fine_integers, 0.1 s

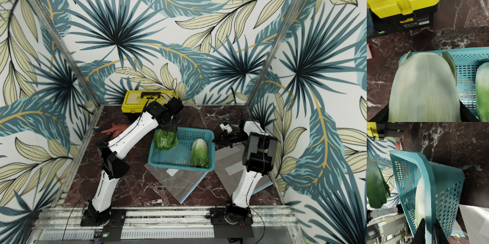R 355 -256 112, 9 86 -51, -7 -50 -86, 13. L 389 9 209, 43 1 -90, -16 -98 -9, 69. Camera -109 -63 883, 62 -2 -79, -1 -100 1
35510,-25556,11178,-20987,1284,-566,1283,38874,890,20870,-29976,2814,-6738,6910

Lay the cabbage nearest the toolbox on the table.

35497,-25561,11161,-20987,1279,-569,596,38067,1108,23521,-29954,2906,-7431,6276
